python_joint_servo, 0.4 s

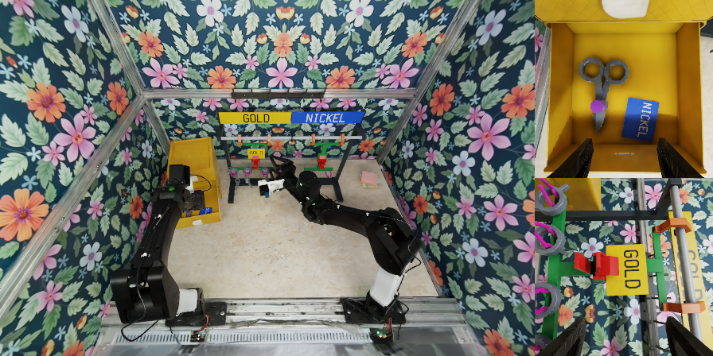R joints 38 105 67 42 1 -89, 445 39 281, 80 60 6, -4 -4 100, 71. L joints 4 78 70 -52 -3 -5, 335 341 187, 47 10 -88, 18 -98 -1, 54. Camera -117 68 886, 63 -1 -77, -1 -100 0
right.servo_j([0.667, 1.835, 1.168, 0.738, 0.016, -1.560])
right.gripper.move(0.071)
left.servo_j([0.077, 1.368, 1.218, -0.910, -0.048, -0.088])
left.gripper.move(0.054)

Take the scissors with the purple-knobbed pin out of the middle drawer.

right.gripper.move(0.072)
left.servo_j([0.077, 1.377, 1.228, -0.947, -0.041, -0.099])
left.gripper.move(0.055)
